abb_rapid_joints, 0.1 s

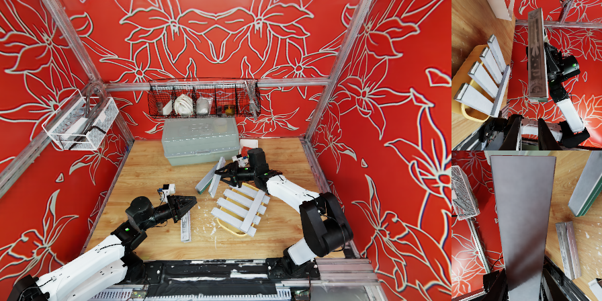R joints 23 87 52 3 -51 73, 314 -31 208, 20 93 -32, -20 -28 -94, 32. L joints -34 45 15 22 30 -89, 199 70 209, 44 -89 -13, 10 -10 99, 16. Camera -134 -63 859, 67 0 -74, -3 -100 -3
T_ROB_R: MoveAbsJ [22.7,86.5,52.0,3.4,-51.5,72.9], vmax, fine, tool0;
T_ROB_R: g_MoveTo 32.2;
T_ROB_L: MoveAbsJ [-33.8,45.0,14.9,22.5,29.7,-88.8], vmax, fine, tool0;
T_ROB_L: g_MoveTo 15.8;

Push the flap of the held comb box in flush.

T_ROB_R: MoveAbsJ [22.8,90.6,48.5,27.4,-55.4,80.6], vmax, fine, tool0;
T_ROB_R: g_MoveTo 25.5;
T_ROB_L: MoveAbsJ [-34.7,47.4,14.7,33.2,29.7,-90.4], vmax, fine, tool0;
T_ROB_L: g_MoveTo 14.8;
